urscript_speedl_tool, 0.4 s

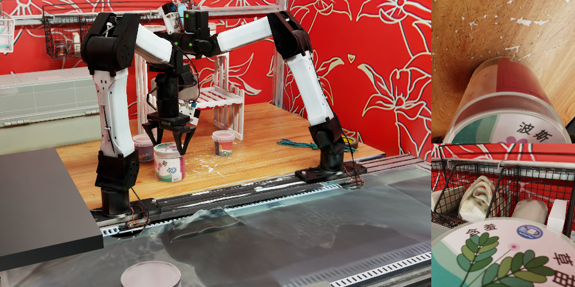R -201 223 1675, -79 0 62, 62 0 79, 81. L -126 462 1311, 0 100 -1, 78 -1 -63, 90. Camera 550, 0 33 95, 100 0 0

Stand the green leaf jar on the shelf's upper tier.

speedl(in_tool([0.001, 0.001, -0.001, 0.00, 0.00, 0.00]), a=5) # right
rq_move(54) # right
speedl(in_tool([0.000, 0.001, 0.001, 0.00, 0.00, -0.01]), a=5) # left
rq_move(6) # left
